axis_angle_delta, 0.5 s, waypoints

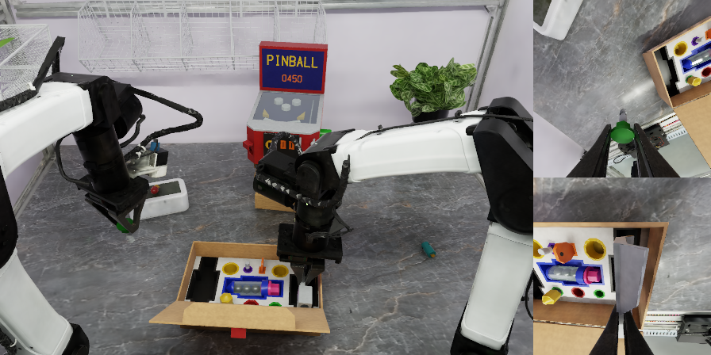R 172 -59 86, 1 9 -100, -11 -99 -9, 8. L 237 239 167, 6 -5 -100, -58 -81 0, 27. Camera -357 22 678, 81 -3 -58, -4 -100 0

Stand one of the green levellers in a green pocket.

right position: 0.2 0.4 -1.0; rotation: -0.68 0.73 0.06 2.3; gripper: 0.0
left position: 0.0 0.0 0.0; rotation: 0.50 -0.52 0.69 0.5; gripper: 1.7
